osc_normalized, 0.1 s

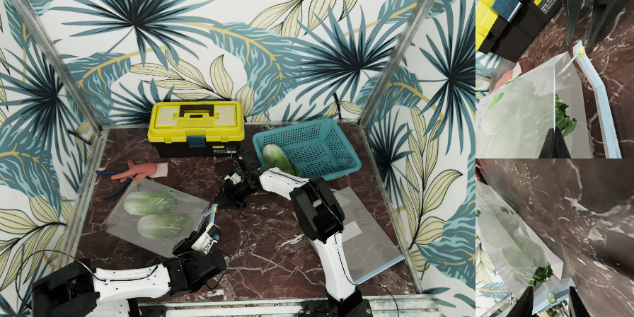R 348 52 52, -21 80 -56, -27 -60 -75, 33. L 224 125 95, 87 6 -48, -31 -70 -64, 1. Camera -97 2 996, 56 -2 -83, -3 -100 1

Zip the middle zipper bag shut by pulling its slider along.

[0.000, 0.000, 0.000, 0.000, 0.000, 0.000, 0.27, 0.000, 0.000, 0.000, 0.000, 0.000, 0.000, 1.00]
